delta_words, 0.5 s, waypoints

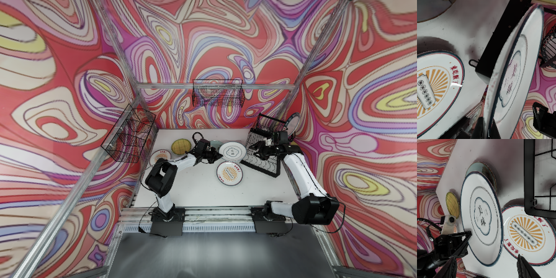R 285 646 440, -53 70 48, 58 71 -39, 60. L 92 740 456, 85 47 22, 38 -85 37, 5. Camera 892, 0 77 64, 100 0 0

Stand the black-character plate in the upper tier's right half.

R left 10 down 20 near 16 tipnear 7 ccw 2 tipleft 2 close 1 L up 1 near 1 tipaway 0 close 5
